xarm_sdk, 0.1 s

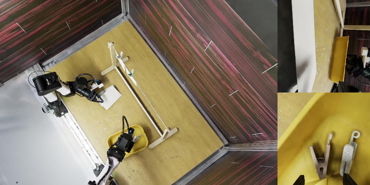R 252 -176 52, 40 21 -89, 44 -90 -1, 49. L 251 128 48, 42 -84 -33, 11 -31 94, 40. Camera 261 -276 1675, 13 19 -97, 82 -58 0
right.set_servo_cartesian([252.0, -175.6, 51.7, -179.3, -26.7, 26.1])
right.set_gripper_position(467)
left.set_servo_cartesian([251.0, 127.7, 47.8, 109.3, -2.3, 25.7])
left.set_gripper_position(377)

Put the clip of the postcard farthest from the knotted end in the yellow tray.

right.set_servo_cartesian([253.4, -175.1, 55.8, -179.2, -27.1, 26.2])
right.set_gripper_position(469)
left.set_servo_cartesian([249.3, 130.1, 46.7, 109.6, -2.0, 25.8])
left.set_gripper_position(379)
